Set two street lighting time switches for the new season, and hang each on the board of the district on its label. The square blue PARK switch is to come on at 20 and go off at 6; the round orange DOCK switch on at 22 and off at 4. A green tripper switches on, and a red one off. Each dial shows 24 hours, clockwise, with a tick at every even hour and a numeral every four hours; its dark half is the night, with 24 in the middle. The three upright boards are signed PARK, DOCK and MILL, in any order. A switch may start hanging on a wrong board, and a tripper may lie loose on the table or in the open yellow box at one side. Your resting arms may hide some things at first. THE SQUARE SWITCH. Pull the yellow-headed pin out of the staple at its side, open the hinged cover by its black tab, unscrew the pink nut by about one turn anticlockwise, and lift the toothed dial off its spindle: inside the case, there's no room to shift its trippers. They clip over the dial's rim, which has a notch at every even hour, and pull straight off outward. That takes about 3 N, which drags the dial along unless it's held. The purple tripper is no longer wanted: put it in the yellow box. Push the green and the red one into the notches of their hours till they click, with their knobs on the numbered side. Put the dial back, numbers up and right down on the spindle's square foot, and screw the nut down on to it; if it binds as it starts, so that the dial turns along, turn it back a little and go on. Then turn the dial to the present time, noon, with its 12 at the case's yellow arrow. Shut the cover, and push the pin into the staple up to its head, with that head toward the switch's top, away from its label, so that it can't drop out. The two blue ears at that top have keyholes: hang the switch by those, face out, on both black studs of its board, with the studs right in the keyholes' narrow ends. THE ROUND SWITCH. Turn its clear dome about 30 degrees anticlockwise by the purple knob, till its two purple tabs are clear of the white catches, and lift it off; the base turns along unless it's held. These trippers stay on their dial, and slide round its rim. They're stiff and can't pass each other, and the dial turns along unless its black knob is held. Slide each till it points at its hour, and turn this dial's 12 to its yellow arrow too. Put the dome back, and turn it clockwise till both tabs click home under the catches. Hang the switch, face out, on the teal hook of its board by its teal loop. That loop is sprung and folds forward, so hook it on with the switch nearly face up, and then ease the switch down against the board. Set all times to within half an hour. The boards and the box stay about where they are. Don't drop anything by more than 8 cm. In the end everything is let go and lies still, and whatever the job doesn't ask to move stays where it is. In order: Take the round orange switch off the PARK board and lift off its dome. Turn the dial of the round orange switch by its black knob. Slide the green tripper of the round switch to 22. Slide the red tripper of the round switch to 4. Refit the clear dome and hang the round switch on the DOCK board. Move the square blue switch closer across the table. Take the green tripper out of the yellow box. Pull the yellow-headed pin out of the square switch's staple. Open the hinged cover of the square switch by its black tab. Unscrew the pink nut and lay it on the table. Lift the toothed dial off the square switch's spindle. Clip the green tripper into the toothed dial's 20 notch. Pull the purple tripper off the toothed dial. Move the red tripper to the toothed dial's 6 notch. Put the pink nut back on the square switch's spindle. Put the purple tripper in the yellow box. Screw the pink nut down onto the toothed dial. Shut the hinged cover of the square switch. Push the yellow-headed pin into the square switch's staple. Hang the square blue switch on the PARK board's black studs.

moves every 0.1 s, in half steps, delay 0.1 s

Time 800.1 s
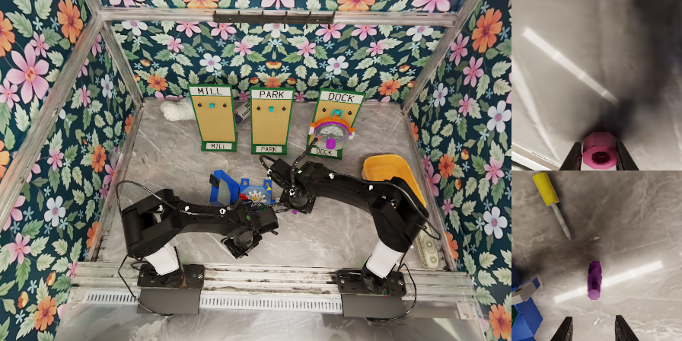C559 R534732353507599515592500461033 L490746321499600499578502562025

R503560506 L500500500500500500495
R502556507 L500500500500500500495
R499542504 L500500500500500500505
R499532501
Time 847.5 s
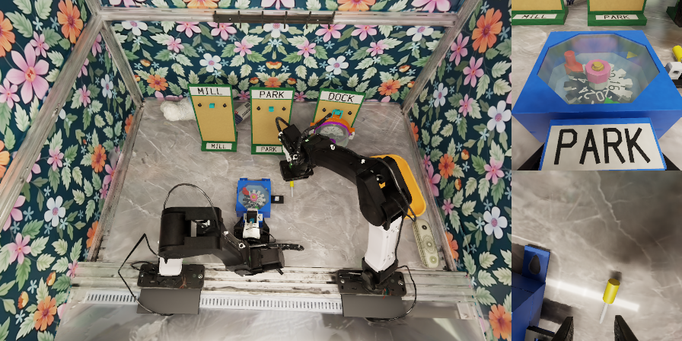C559 R530733381488598516598509520032 L498740346505537593600501494067

R521492503484540479500
R520492505485536481500
R518492501490526485500
R520494494492516488500
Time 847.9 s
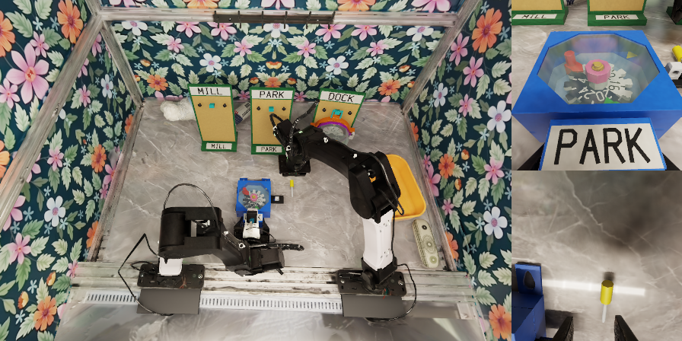C559 R531732383496599510600504503032 L498740346505537593600501494067

R518494492495508490500
R514494497497506492500
R510494501498504493500
R509494503500504494500
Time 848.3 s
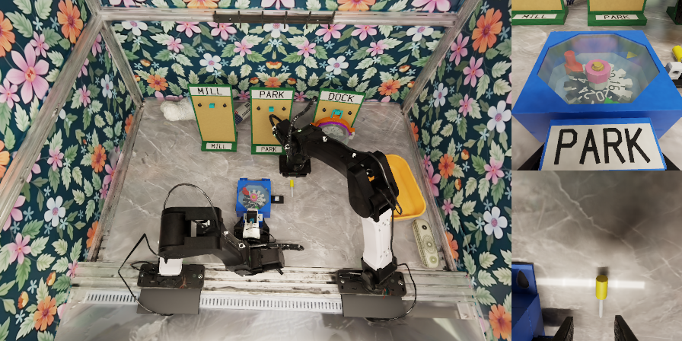C559 R532732382499600508600502499032 L498740346505537593600501494067

R509494503
R507498501
R504498501
hold
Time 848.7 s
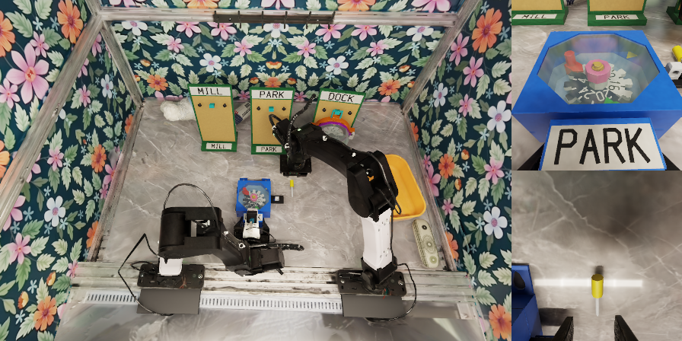C559 R533732382501600507600499498032 L498740346505537593600501494067

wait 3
R501520501
R503540503
R506556503
R507562501500502500500
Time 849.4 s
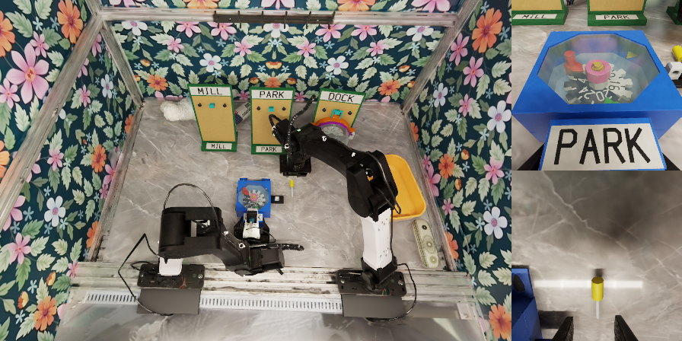C559 R533733382501600508600499498032 L498740346505537593600501494067

R504552504
R502538507
R500530508
R503530506
